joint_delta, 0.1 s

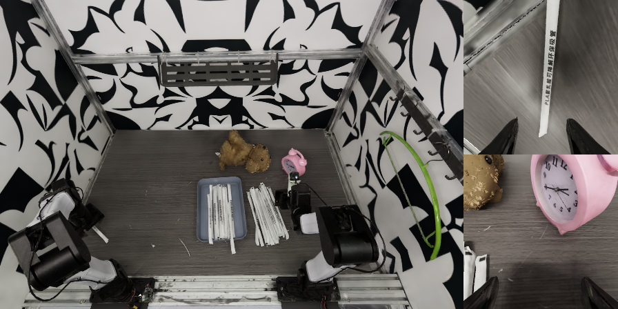R joints 3 89 19 34 4 1, 352 -297 31, 81 -3 -59, -1 -100 3, 84. L joints 37 83 49 -48 -5 -19, 196 464 50, 4 13 -99, 83 -56 -4, 47. Camera -144 -61 894, 63 0 -78, 0 -100 -1

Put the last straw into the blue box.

L502533448608517526501
